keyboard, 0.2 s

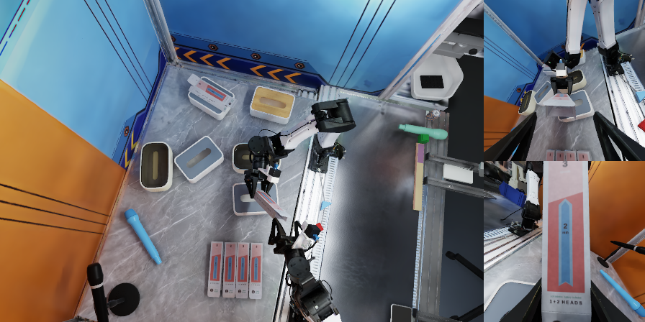R 58 1130 207, -8 8 -99, -87 -49 3, 48. L 138 999 94, -15 36 92, 86 50 -6, 82. Camera 1299, 0 96 29, 100 0 0

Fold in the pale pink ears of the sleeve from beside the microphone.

R> d1 s1 x11
